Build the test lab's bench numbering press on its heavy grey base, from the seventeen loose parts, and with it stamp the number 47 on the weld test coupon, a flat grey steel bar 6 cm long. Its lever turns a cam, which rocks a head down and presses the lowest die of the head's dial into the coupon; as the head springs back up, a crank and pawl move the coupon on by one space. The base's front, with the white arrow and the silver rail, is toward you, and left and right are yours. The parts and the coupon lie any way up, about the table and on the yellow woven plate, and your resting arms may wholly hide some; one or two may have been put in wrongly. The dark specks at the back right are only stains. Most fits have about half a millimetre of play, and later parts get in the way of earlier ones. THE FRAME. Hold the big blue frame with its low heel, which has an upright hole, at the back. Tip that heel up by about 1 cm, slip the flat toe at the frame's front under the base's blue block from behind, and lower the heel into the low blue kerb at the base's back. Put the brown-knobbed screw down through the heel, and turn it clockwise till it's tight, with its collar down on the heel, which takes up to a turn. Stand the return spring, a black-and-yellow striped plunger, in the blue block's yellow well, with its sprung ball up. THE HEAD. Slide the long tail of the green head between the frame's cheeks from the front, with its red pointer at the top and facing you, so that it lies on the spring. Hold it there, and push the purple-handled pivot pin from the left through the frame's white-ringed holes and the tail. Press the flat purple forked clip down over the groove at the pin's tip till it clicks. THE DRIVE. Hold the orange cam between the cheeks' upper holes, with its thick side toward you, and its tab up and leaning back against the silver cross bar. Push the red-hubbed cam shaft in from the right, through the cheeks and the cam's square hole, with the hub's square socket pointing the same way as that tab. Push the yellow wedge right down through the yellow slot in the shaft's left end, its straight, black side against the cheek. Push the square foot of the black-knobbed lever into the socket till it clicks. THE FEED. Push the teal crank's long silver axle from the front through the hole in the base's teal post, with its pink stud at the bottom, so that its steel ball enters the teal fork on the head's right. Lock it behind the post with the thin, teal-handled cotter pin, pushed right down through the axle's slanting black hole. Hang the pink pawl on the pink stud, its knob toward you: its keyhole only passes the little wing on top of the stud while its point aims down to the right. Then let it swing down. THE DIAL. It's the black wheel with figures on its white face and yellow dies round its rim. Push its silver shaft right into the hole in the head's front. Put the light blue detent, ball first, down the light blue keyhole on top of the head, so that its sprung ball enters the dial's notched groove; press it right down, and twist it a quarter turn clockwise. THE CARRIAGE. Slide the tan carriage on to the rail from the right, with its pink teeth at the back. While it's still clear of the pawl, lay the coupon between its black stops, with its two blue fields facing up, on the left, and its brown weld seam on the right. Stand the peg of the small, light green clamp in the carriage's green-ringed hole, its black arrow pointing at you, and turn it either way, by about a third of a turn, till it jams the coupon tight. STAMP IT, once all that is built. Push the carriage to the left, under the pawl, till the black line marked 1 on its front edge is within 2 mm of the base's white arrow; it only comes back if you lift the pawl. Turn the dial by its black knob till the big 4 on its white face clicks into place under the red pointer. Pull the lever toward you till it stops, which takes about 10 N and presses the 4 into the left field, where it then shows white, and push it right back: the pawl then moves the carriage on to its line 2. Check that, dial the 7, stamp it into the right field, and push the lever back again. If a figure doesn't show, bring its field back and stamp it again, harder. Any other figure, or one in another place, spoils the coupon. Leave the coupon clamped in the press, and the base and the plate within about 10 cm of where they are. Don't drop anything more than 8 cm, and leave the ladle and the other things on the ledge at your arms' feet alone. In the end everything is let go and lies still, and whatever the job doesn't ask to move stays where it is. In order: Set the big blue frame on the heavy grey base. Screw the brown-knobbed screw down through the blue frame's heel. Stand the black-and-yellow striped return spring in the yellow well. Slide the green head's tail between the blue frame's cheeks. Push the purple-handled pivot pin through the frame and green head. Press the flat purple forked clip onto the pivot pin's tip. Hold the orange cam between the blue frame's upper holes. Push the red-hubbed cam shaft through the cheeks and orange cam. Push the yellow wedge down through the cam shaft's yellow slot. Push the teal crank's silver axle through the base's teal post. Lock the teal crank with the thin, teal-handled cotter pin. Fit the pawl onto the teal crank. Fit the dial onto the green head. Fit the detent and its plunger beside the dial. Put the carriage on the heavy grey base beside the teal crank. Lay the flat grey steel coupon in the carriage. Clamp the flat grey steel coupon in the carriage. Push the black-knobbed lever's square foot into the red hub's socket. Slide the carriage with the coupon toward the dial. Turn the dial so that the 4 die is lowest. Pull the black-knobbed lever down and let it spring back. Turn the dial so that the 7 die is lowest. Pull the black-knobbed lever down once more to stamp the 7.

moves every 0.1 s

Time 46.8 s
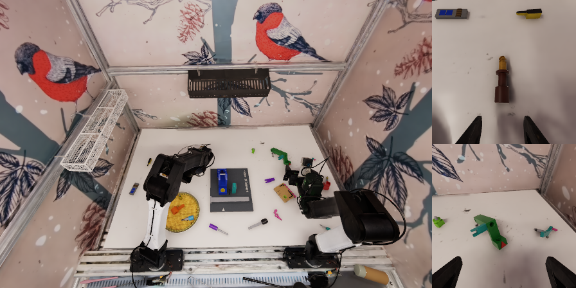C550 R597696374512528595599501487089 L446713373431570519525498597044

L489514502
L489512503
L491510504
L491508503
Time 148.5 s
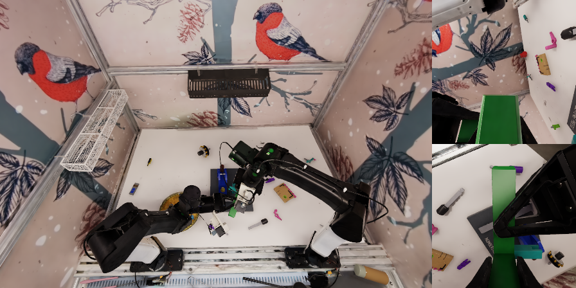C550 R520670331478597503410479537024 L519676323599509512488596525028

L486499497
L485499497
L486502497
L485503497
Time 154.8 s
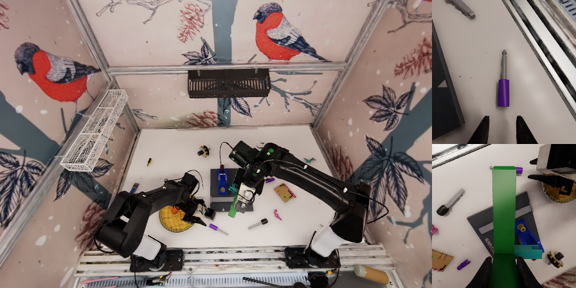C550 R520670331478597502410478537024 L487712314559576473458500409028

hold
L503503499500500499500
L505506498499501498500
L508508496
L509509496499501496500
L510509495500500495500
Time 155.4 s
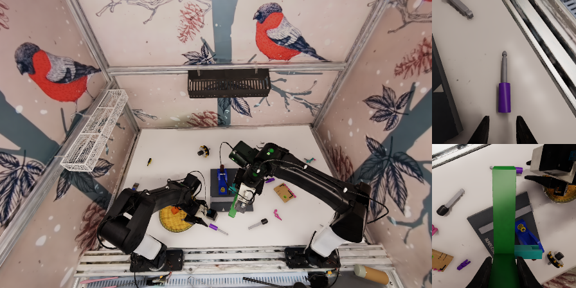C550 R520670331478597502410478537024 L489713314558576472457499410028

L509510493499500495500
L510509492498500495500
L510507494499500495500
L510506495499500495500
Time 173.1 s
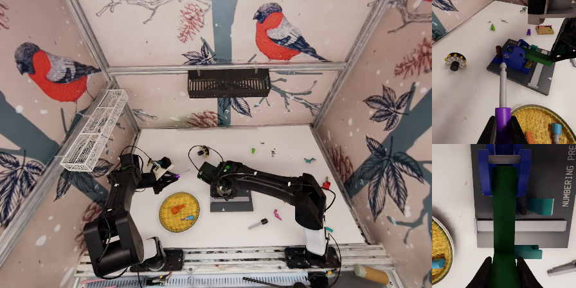C550 R506694338499597524600501499024 L455677350577552539545500411016

R500502502495499500500
R500502502494499500500
R500502501494499500500
R500502500494499500500
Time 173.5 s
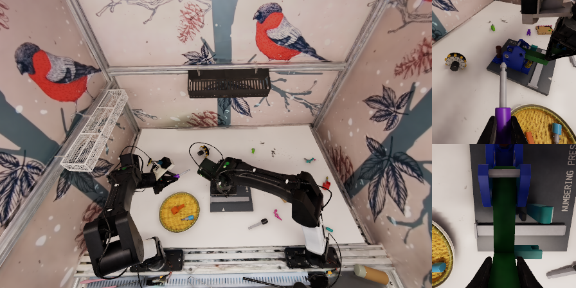C550 R506694341500598522600501499024 L455677350577552539545500411016

R500503500494499500500
R500503501494499500500
R500502500494499500500
R500502500494499500500
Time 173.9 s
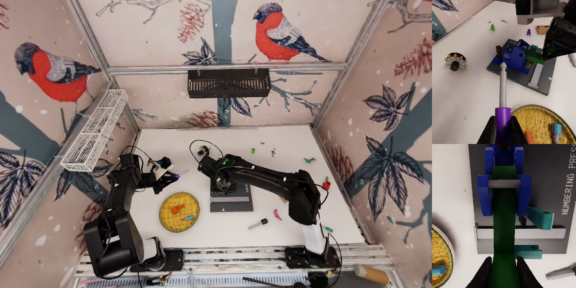C550 R506694343500598520600500499024 L455677350577552539545500411016

R500502501494499500500
R501502500494499500500
R500503500495499500500
R500504500496499501500
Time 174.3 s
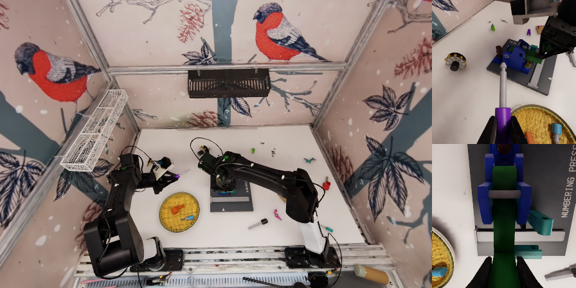C550 R506695345500598518600500499024 L455677350577552539545500411016

R500505501496499501500
R500505502497499501500
R500506503
R499505504
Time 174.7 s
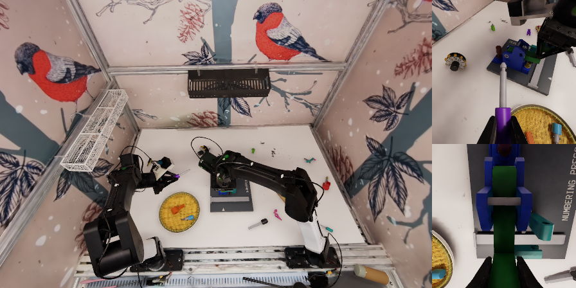C550 R506695346500598517600500500024 L455677350577552539545500411016

R499505505
R499505505
R500504503
R499503500
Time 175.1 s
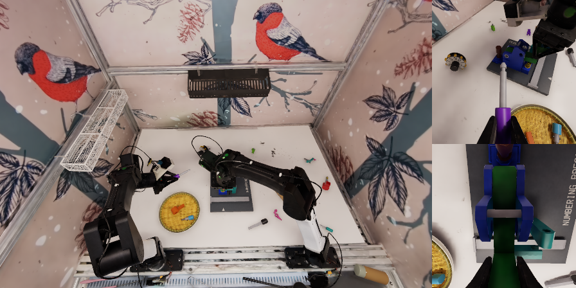C550 R506697349500599517600500500024 L455677350577552539545500411016

R499502499
R499502498
R499501498
R499501498
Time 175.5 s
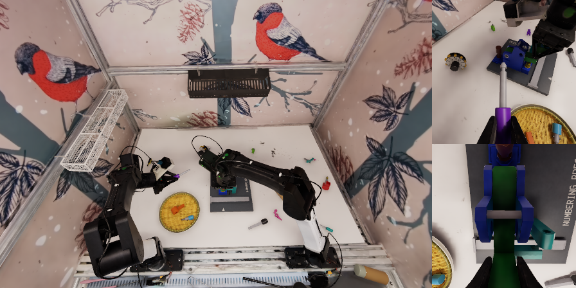C550 R506697349500599517600500500024 L455677350577552539545500411016

R499501498
R500501498
R500501498
R500500498
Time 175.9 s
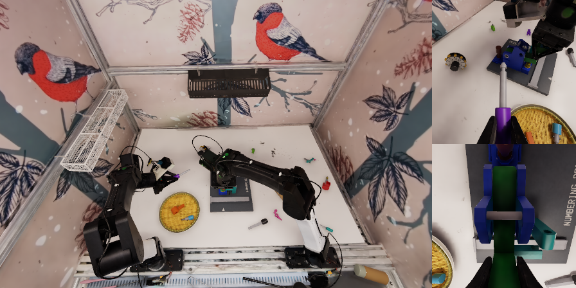C550 R506697349500599516600500500024 L455677350577552539545500411016

hold
hold
L503507504494505501490
L507514509488510502490
L511522516484514503490
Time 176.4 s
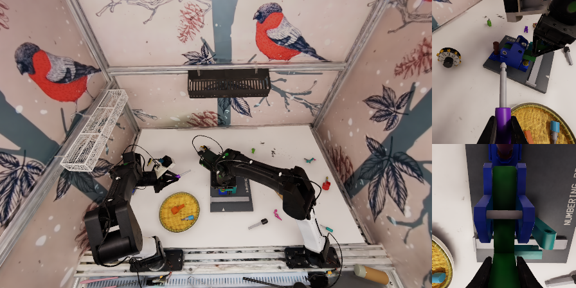C550 R506697348499599515600501500024 L456681352578554530541492409016

L515525519484516504490
L517527518485516504490
L518528518485516504490
L514520512488512503490
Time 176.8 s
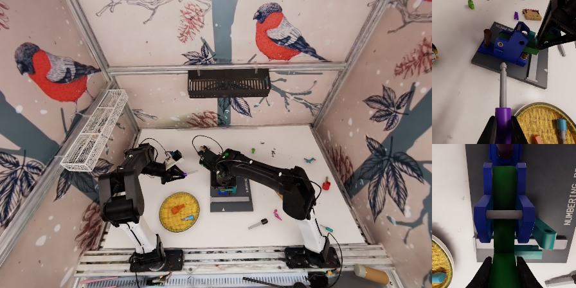C550 R506697348499599515600501500024 L461691360580560508526477406016

L515520512488512503490
L518521512486512503490
L516518511488511503490
L520520508486512503490
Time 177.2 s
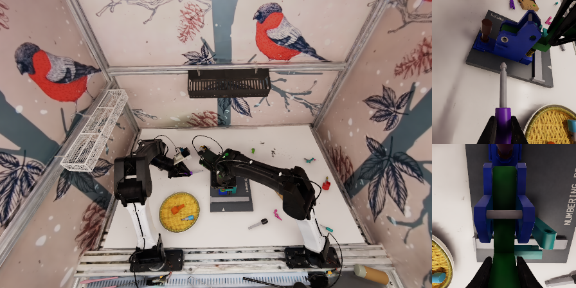C550 R506697348499599515600501500024 L466699366578561492516468407016

L520517504485512503490
L519513505486511502490
L520510499486510502490
L518505494487509502490
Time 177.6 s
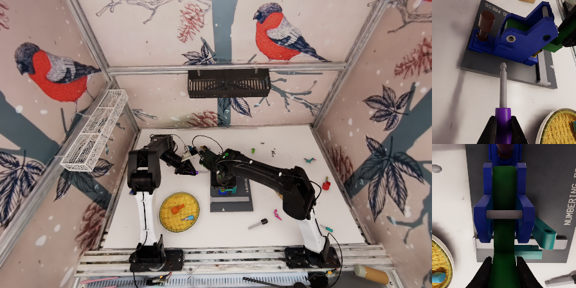C550 R506697348499599515600501500024 L472705370576561478507458409016

L516501494488508502490
L514501493489507502490
L512500491491505502490
L511499490492503501490
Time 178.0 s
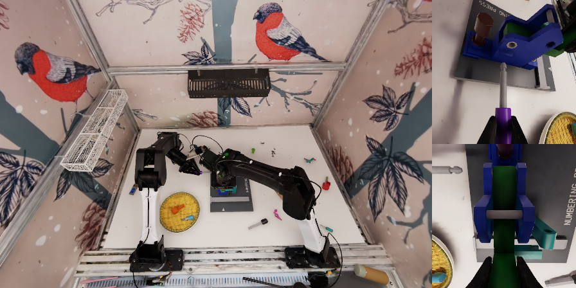C550 R506697348499599515600501500024 L476706371574561470502454411016

L510497491494502501490
L511497493495501501490
L511497494495500501490
L510497495495500501490
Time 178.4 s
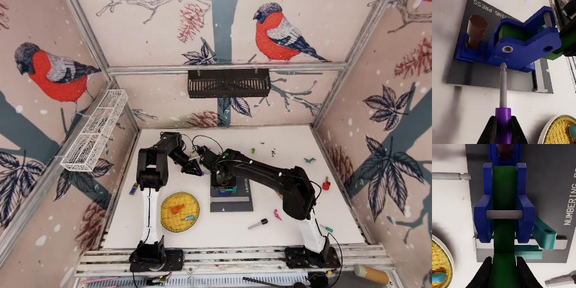C550 R506697348499599515600501500024 L478706370573561468501452412016

L508497496496500500490
L505497497497499500490
L504497498497499500490
L504497498497499500490
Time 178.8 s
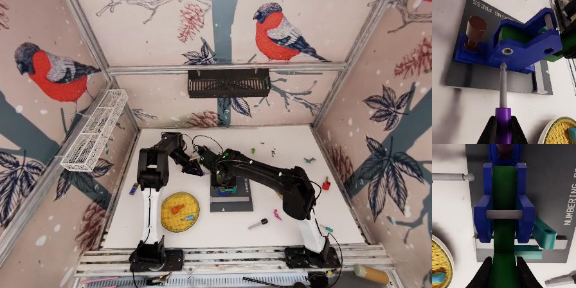C550 R506697348499599515600501500024 L479706370573561468501452412016

L504497497497500500490
L504497497
L503497498
L501497498
